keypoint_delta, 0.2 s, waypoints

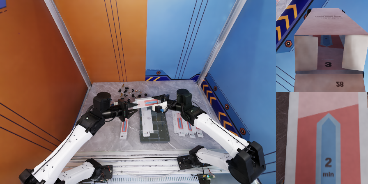R 78 563 432, -86 25 45, 4 -84 55, 48. L -28 507 348, 87 31 39, 3 -81 59, 27. Camera 847, -2 74 67, 100 3 0

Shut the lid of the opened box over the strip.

R500500500501490507500510494 L487511518498499502500492508
